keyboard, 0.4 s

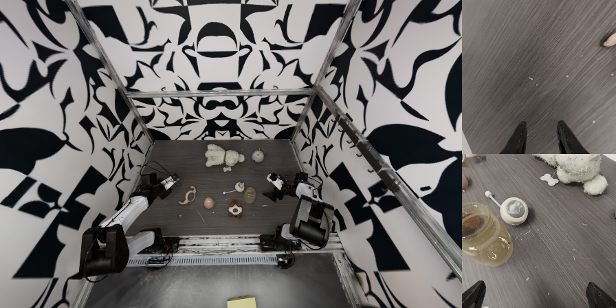R 215 792 406, -69 58 44, 51 -4 86, 95. L -371 809 424, 8 77 64, 64 45 -62, 28. Camera 893, 0 77 64, 100 0 0

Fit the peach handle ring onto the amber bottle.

R> a9 f5 s21 k1 q12 j1 L> d15 r2 s17 k7 e13 j8 x1
